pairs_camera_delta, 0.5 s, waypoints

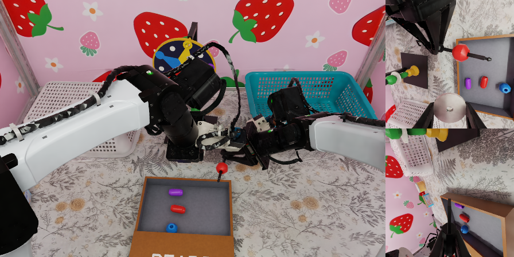R 86 61 744, -78 28 55, 53 76 37, 14. L 6 47 663, 24 41 88, -11 91 -40, 39. Camera 714, 0 -69 -73

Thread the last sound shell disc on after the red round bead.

R: position x=+0 y=+0 z=+0 rotation rx=+0.0 ry=-0.1 rz=-0.1 grip=-14 | L: position x=+29 y=-32 z=-46 rotation rx=+20.4 ry=+4.4 rz=-0.3 grip=-6
